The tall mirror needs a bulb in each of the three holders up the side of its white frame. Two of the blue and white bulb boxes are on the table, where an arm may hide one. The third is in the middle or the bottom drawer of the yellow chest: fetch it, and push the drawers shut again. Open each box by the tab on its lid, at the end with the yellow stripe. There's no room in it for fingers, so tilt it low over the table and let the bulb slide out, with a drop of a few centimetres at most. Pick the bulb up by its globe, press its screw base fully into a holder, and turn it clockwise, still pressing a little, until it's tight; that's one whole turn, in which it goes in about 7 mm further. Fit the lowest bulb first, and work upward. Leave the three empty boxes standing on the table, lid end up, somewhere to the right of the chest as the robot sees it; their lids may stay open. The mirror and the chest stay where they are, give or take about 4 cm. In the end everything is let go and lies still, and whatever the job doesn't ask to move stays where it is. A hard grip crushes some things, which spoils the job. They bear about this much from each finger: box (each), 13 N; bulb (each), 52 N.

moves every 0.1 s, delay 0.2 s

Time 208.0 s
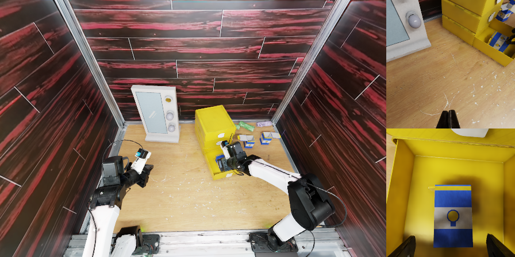C549 R544698362481583552593499536071 L453661334546556569584496446000

L501493506506501499500
L500493506505501500500
L500495504504500500500
L500498502
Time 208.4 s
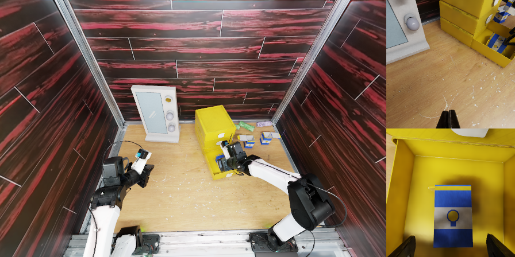C549 R544698362481583552593499536071 L454660335548552571583498445000

hold
hold
hold
hold
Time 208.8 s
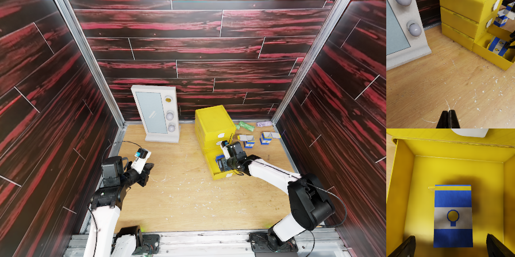C549 R544698362481583552593499536071 L454659336548551572583499445000

R499504503500500500509
R498508506500500500509
R497513510500500500505
R496517514
R496511512
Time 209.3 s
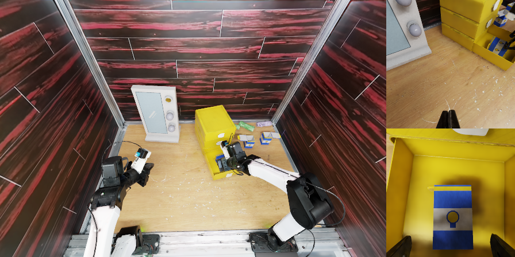C549 R544701363481584551593499535080 L454659336548551572583499445000

R495509512
R494506512
R494507512
R495506509
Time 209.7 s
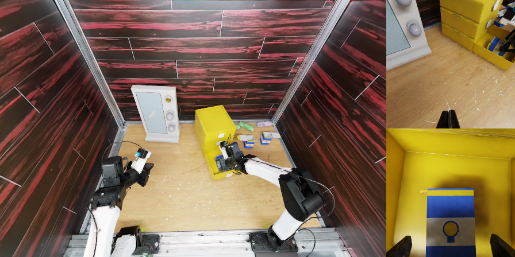C549 R543705366482584551594499535080 L454659336548551572583499445000

R496506507
R496505508
R496506508
R496507508
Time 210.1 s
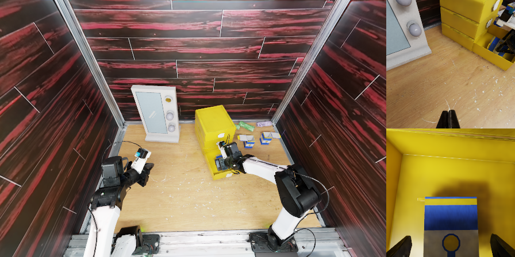C549 R543708368482584551594499535080 L454659336548551572583499445000

R495507508
R496505507
R496502505
R497500503
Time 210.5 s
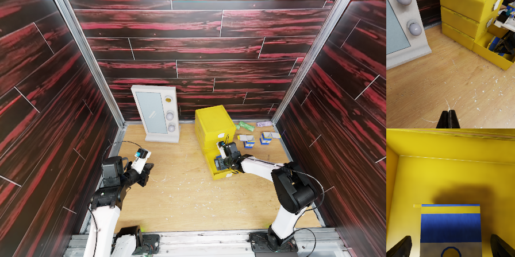C549 R542710369482584551594499535080 L454659336548551571584499445000

R498500502
R498500502
R498500502
R498501501
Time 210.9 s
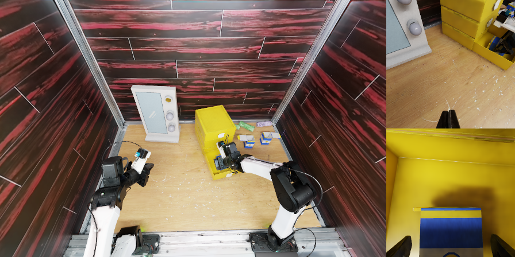C549 R542710370482584552594499535080 L454659336548551571584499445000

hold
hold
hold
hold
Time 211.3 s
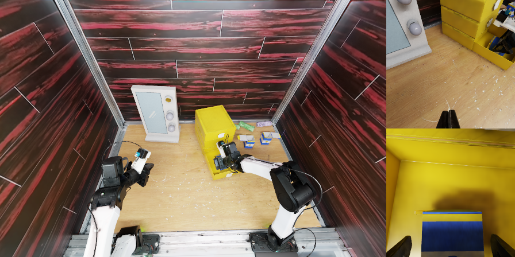C549 R541710370481583552593499536080 L454659336548551571584499445000

hold
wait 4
R501501499499500500468
R501501499499500500468
R501501499499500500482
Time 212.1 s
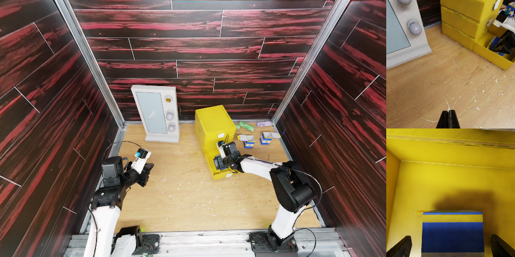C549 R541710370481583552593499536066 L454659336548551571584499445000

hold
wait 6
R501493497 L507496497497502496500
R502485495 L514492493495503493500
R503472492 L524484488492505487500
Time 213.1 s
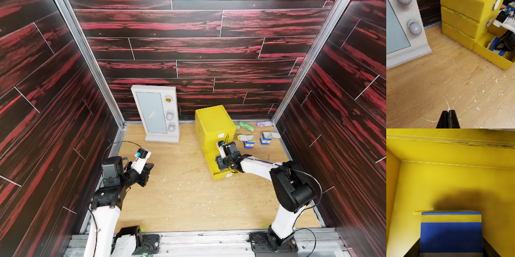C549 R541710370480583552593500536049 L454660335548552571584497445000

R503460489 L534476484491507482500
R501450492505497504500 L539469482490508478500
R498446496509494509500 L540469480488509477500
R495447497513490513500 L540468479487509476500
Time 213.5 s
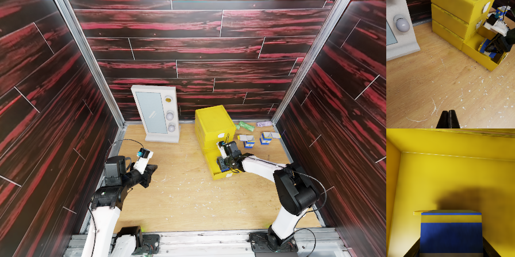C549 R543705367481585549593500536049 L461657332557551564580483442000

R494450496514487516500 L540467478487508476500
R491451494515485516500 L539469478487508477500
R487445495516484517500 L537468479488507477500
R485450497515487515500 L528469486493505481500
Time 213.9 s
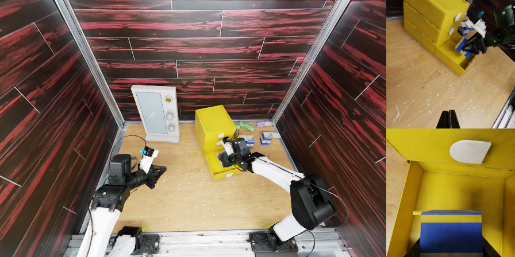C549 R543690365464576554589509545049 L474651325574545551568456441000

R485448495515487515500 L526468488495505482500
R486448492515488514500 L526468489495505483500
R487448491515489514500 L527470488495506483500
R487444488516489514500 L527471488495505483500
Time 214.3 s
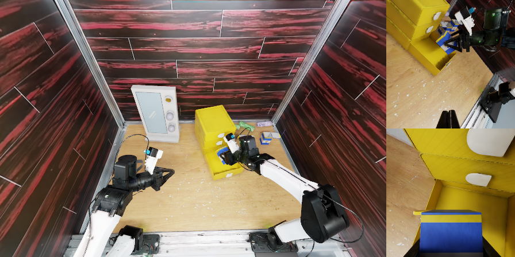C549 R541680364451566557583515554049 L481646321581538544558442443000

R488442485517490514500 L527471487495505483500
R489442483517490514500 L527473487494505483500
R490443480517491514500 L526475489493504484500
R491443477517491515500 L525475491493502484500
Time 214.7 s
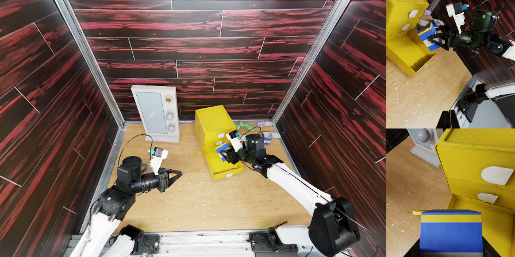C549 R538664360438551559575517564049 L491639315590527535543428445000

R492445475516491515500 L524474491494502484500
R493457481513494512500 L516478496497500487500
R494458479513494512500 L516477496497500487500
R496460475514494513500 L519476494496500486500
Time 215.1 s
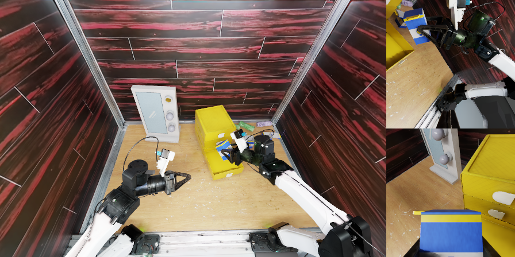C549 R536652354429537560568517571049 L498635311594519529532419451000

R496456468515494514500 L524474490495502484500
R497450464517493516500 L525472491494502483500
R498448462518493517500 L525471493494501482500
R498453463518493516500 L523470493494501482500
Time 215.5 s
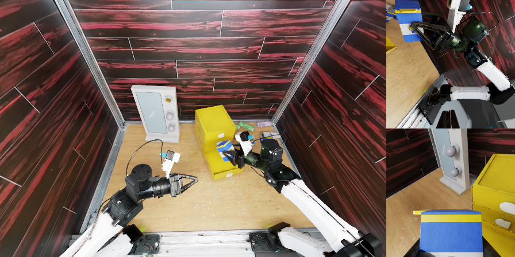C549 R536643346423523560563516576049 L505631305597509523519413455000

R499457461517493516500 L524471493493501482500
R500459458518493516500 L525471494493501481500
R500462460517493515500 L523472494494501482500
R501462458518493516500 L523471495493501481500
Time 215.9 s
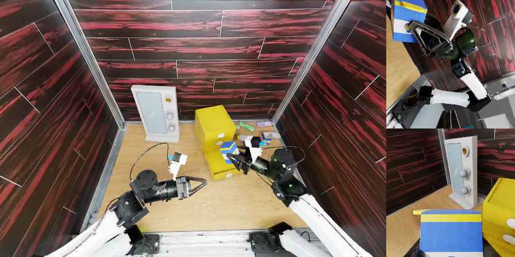C549 R537635337419507558558514580049 L512626302598499518507408462000

R503461458519493517500 L522468494492501479500
R503467463516493516500 L518469495494501480500
R505467464516493516500 L517472498494501480500
R505468465516493515500 L515473500494501481500
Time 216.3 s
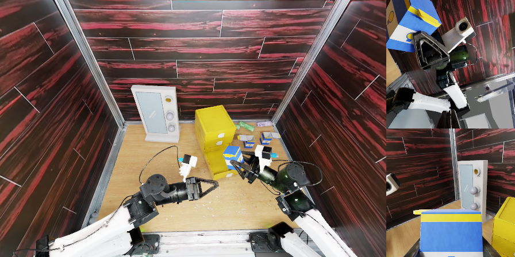C549 R538627326416489553552509585049 L521623299598488515493404471000

R505471466515494514500 L514474499494502482500
R504476472512495512500 L509477498496501485500
R504478476512495511500 L506478499498501487500
R505481479510496510500 L506481500499500489500
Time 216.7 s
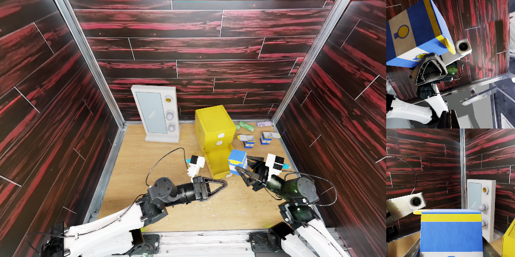C549 R539620317415472545546503588049 L526619299596476514480404479000

R505483480509496510500 L507484501499500491500
R505483479509496509500 L507486501500500493500
R504484480509496509500 L505484500500500493500
R504486481508497508500 L505482500501500493500
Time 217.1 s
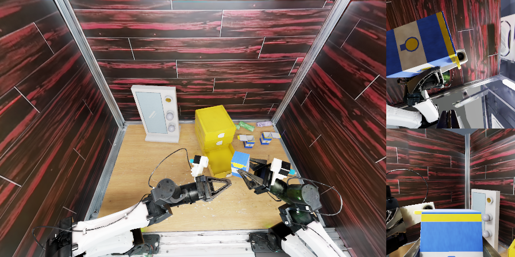C549 R540618314416466542544500590049 L528619299595473515476405482000

R504486482508497508500 L505481499501500493500
R505487483507497507500 L505480500501500493500
R505489486506498507500 L503479500502500493500
R504491488504498505500 L501479500502500493500
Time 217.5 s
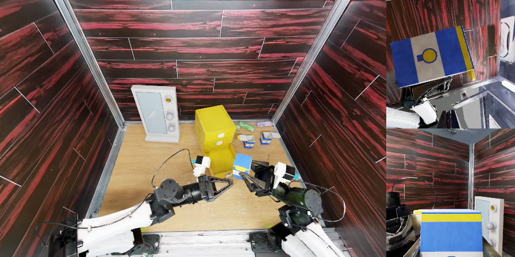C549 R540616311416460538542497591049 L530619299595472515475405483000

R503493490503499505500 L500480499502500493500
R503493491502499504500 L499481499502500494500
R503494492502499504500 L500482499503500495500
R503494493502500504500 L500483499503499495500
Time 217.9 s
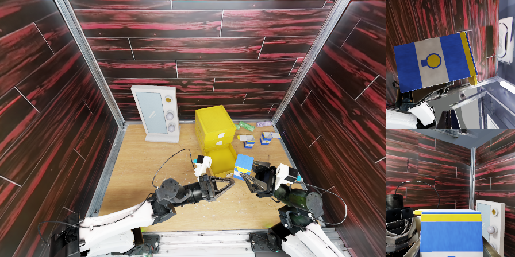C549 R540615310416459536541496591049 L531618299595471514473405484000

R503495495502500503500 L500485499502499495500
R502497498 L499490499502500497500
R502498501 L500496500
R502500502
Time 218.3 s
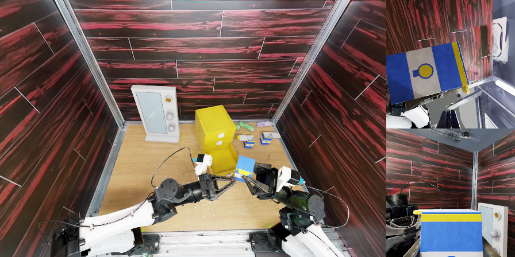C549 R541614308417456534540495591049 L531614299593466514469407482000

R501500502
hold
hold
hold
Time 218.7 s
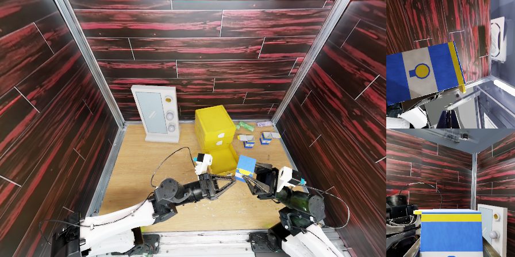C549 R541614308418455535541496591049 L531613299593466514468407482000

L503498501
L506495501501499499500
L511492502
L514491502501499498500
L517489501
L518489501
L512489502500500500500
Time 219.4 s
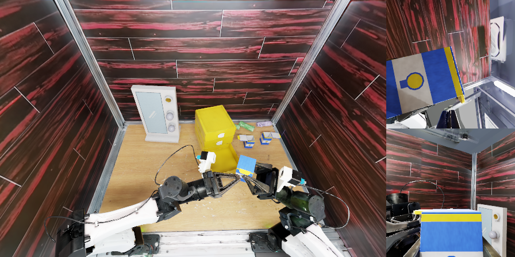C549 R541614308418455535541496591049 L535611300593465514468407481000

L506489502
L502489501
L501490502
R499502500 L500487503
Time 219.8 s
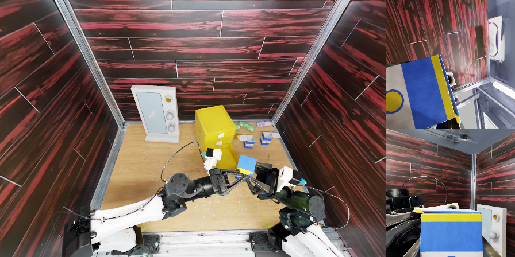C549 R541613308418454535541496591049 L538607301592464514467408480000

R498502500 L500486504
R498502499 L500486504
R498502500 L500486505
R499502500 L501487507
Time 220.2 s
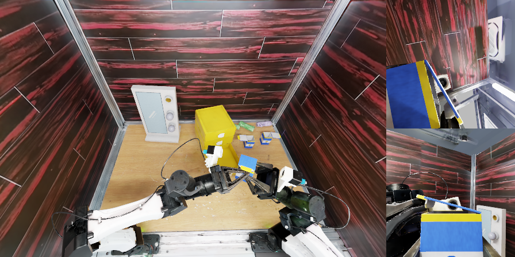C549 R541613308418454535541495591049 L539603301592464514467408480000

R499502500 L501487509
L502487510
L502488510
L502488511
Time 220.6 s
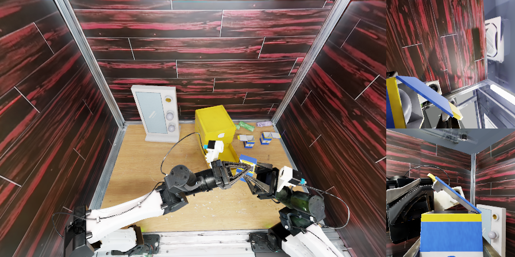C549 R541614309418455535541496591049 L539598304592464514467408479000

L503488512
L503489513
L504490514
R501498499 L505494516498501500500
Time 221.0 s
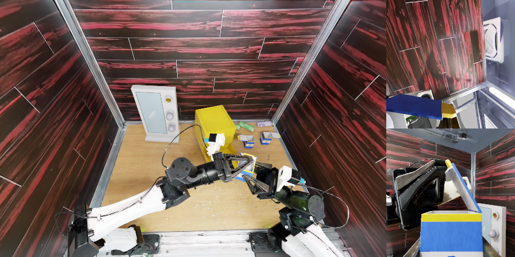C549 R541614309418456536541497591049 L540593308592463514466408478000

R501498499 L507496518
R501498499 L507498519
R500497498 L507498519
R500497498 L507499519
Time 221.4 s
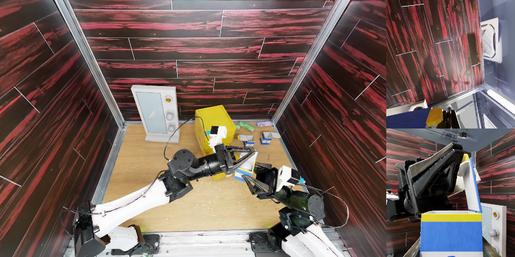C549 R541614309418456536541497591049 L542590312592462514466409478000

R501498499 L507500520498501500500
R501498499 L506503522
R501497499 L507507522499502499500
R501498499 L507513521
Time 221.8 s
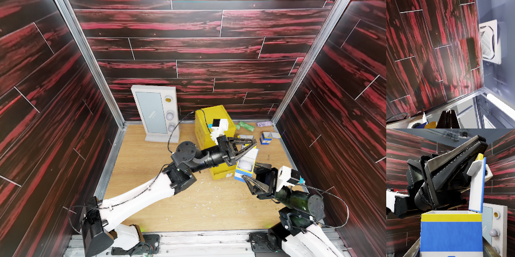C549 R541614308417456535540496591049 L543588319591461514464409477000

R501498500 L506517520
R501498500 L504519517498501500500
R502497499 L505521514497501502500
R502497499 L506523512496501503500
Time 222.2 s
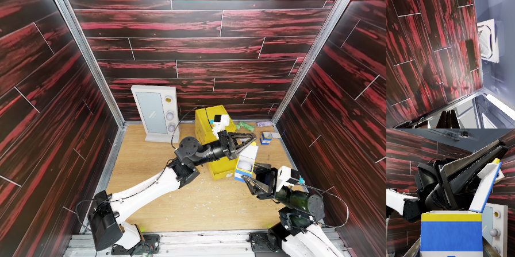C549 R541615309417457535540497592049 L544589323590458512462411476000

R502497499 L506526511494501505500
R501497498 L507529511493500506500
R501497499 L508532512493500507500
R501497499 L509534513492500508500
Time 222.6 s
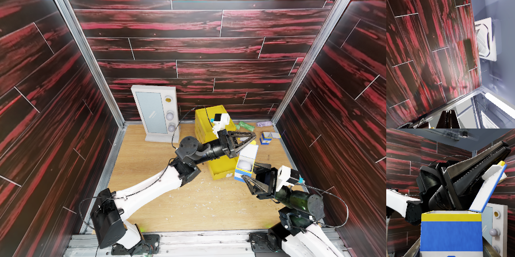C549 R541615309417457535540497591049 L544589323589456510460412475000

R502497499 L509536514492500508500
R502497499 L509535513492500508500
R501497499 L509535513492500508500
R501498499 L509532512492500508500
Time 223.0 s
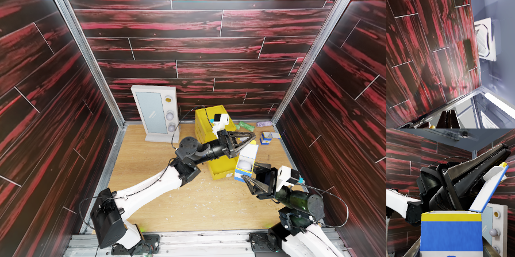C549 R541614308417456535540496591049 L544590324589456511460412475000

L509531511492500508500
L509531510492500508500
L509531510493500508500
R499502501 L509528509493500507500
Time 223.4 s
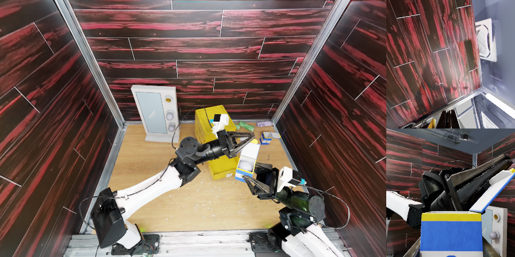C549 R541614308418455534541495591049 L544591325590457511461412475000

R499502502 L508521506494501506500
R499502502 L505512502496501503500
R499502501 L503506500
R499502501 L503506500
